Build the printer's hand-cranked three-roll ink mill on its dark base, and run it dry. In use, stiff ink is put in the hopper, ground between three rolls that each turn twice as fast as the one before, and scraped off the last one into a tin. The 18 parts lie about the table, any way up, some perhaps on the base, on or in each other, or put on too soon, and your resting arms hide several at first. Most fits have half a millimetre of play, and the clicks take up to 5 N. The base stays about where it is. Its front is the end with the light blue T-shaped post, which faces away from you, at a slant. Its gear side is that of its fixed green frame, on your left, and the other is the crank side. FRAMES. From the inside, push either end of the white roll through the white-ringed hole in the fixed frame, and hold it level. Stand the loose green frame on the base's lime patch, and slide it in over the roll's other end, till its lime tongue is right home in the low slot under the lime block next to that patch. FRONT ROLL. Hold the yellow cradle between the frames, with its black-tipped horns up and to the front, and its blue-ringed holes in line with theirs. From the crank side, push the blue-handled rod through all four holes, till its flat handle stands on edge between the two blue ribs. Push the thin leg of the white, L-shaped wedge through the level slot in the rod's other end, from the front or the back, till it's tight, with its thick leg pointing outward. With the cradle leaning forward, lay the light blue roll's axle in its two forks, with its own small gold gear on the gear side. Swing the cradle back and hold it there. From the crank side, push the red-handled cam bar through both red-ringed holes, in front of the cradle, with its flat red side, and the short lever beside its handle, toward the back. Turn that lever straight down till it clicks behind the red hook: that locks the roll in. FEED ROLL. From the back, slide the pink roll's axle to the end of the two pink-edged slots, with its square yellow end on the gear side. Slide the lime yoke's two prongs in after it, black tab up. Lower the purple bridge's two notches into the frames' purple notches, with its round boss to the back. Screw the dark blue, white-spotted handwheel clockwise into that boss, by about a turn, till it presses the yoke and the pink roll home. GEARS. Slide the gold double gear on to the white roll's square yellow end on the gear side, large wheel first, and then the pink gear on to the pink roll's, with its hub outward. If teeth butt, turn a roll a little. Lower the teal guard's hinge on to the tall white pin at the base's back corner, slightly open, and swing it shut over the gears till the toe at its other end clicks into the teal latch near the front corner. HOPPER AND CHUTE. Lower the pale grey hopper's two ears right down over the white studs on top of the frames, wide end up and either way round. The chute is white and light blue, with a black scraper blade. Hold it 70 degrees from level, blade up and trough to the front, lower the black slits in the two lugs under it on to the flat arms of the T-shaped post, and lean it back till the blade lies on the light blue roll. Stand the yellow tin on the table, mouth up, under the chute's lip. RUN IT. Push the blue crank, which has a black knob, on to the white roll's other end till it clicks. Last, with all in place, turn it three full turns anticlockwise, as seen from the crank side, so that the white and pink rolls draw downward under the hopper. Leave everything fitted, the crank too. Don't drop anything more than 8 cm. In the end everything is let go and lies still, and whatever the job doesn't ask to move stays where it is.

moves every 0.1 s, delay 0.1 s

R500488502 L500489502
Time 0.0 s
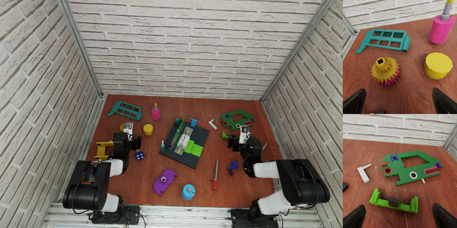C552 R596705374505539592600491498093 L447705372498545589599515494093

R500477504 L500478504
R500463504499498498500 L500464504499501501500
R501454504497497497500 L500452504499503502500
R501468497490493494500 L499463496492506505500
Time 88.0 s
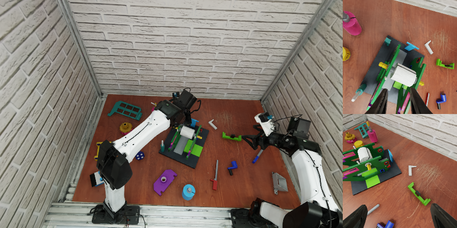C552 R590666355447555564577501563089 L515668371520583552597476501032

R499497495 L489494501503509511500
R498499498 L490498500501505508500
L491503499500502507500
R498499500 L491503499499501505500
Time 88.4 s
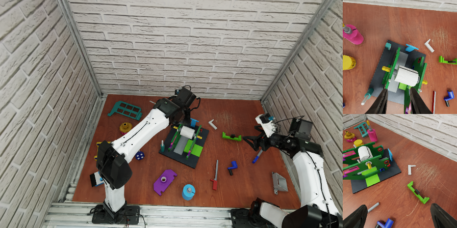C552 R591665354447555565577500563089 L514665372520582553598482490032

L492503498499500505500
L492503498499500504500
L493502499499499503500
L496501499
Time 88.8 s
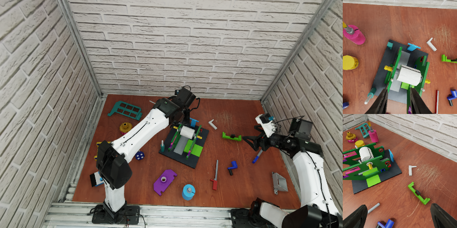C552 R590665353446554564577500564089 L513666371518583553598485490032

L497500500
hold
hold
hold
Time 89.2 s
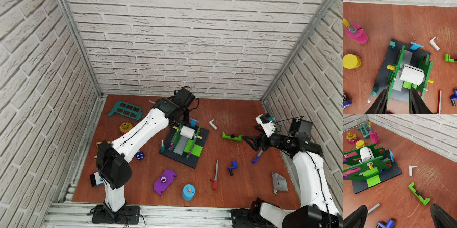C552 R590665353446554564577500564089 L512666371516584552599487490032

hold
hold
L499497502502506505500
L497495504504512509500
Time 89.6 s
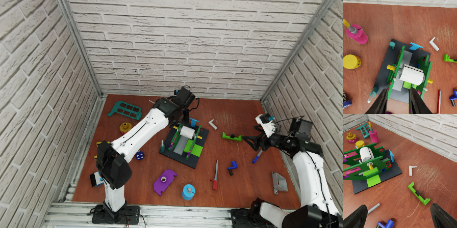C552 R590665353446554564577500564089 L512666371517584552599487490032

L495494506505517513500
L493496506505520516500
L492498506505521518500
L492500507504522519500
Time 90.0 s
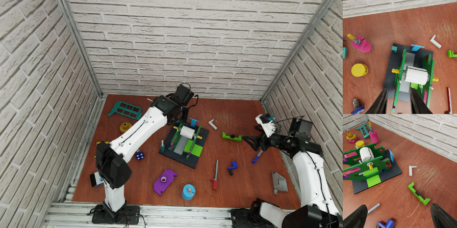C552 R590665353446554564577500564089 L510663373516582555597496478032

L491502507503522520500
L490503507503522520500
L488505507502522520500
L487505506502522521500
